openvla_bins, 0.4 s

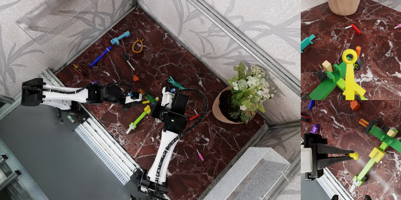R 19 33 905, -43 -22 88, 84 26 48, 25. L -49 15 1021, 89 19 42, -7 96 -28, 7. Camera 1166, 0 -21 -98

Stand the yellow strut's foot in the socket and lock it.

128 128 128 128 128 128 66 130 132 129 141 143 140 0
